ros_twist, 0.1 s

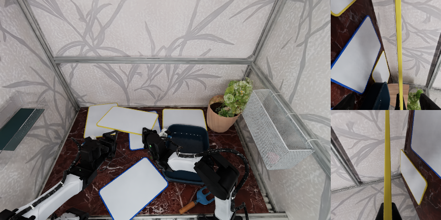R 403 50 180, 89 41 -19, -23 6 -97, 6. L 346 193 186, 91 -28 -32, 28 -18 94, 75. Camera -121 -34 888, 69 -3 -73, -2 -100 2

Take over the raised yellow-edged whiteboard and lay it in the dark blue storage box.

right_twist: {linear: {x: 0.000, y: 0.000, z: 0.000}, angular: {x: 0.00, y: 0.00, z: 0.00}}
right_gripper: {position: 0.000}
left_twist: {linear: {x: 0.006, y: -0.027, z: 0.007}, angular: {x: -0.15, y: -0.02, z: 0.02}}
left_gripper: {position: 0.076}
